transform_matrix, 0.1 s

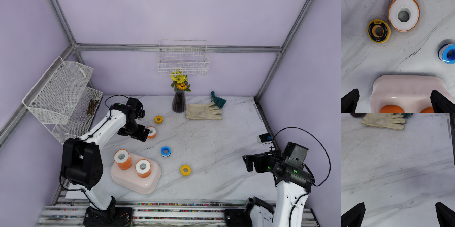R 207 -333 191, 69 12 -71, 17 -99 0, 95. L 336 213 137, 16 -4 -99, -31 -95 -1, 95. Camera -139 36 880, 65 0 -76, 1 -100 0
right matrix: 0.700 0.172 0.693 0.207 0.125 -0.985 0.119 -0.333 0.703 0.003 -0.711 0.191; gripper: 0.095
left matrix: 0.939 -0.307 0.156 0.336 -0.304 -0.952 -0.041 0.213 0.161 -0.009 -0.987 0.137; gripper: 0.095

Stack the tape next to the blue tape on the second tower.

right matrix: 0.699 0.173 0.694 0.207 0.125 -0.985 0.120 -0.333 0.704 0.003 -0.710 0.191; gripper: 0.096
left matrix: 0.818 -0.550 0.169 0.391 -0.540 -0.835 -0.105 0.188 0.199 -0.005 -0.980 0.111
